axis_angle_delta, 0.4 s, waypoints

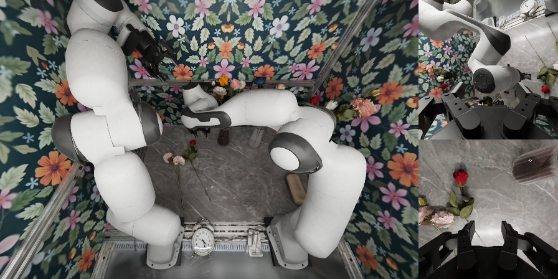R 470 132 224, -4 -10 -99, -4 -99 10, 46. L 492 240 604, -31 -64 -70, 0 74 -68, 85. Camera -91 84 916, 61 0 -79, 0 -100 0

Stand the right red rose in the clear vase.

right position: 0.2 7.3 -8.3; rotation: 0.52 0.85 0.09 11.5; gripper: 4.6
left position: 0.0 0.0 0.0
